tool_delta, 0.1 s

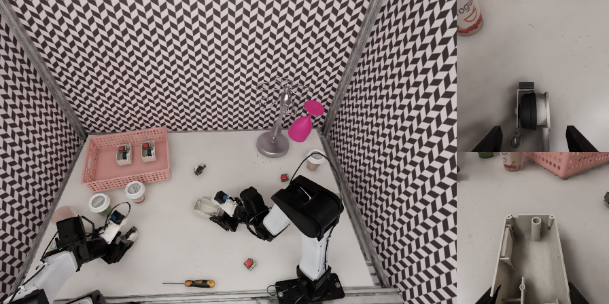R -44 844 432, -82 46 34, 38 -1 93, 56. L -349 836 330, 37 75 55, 84 -1 -55, 55. Camera 874, 0 76 65, 100 0 0

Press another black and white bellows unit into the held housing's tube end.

R500500500500500500459 L502497501502500500499
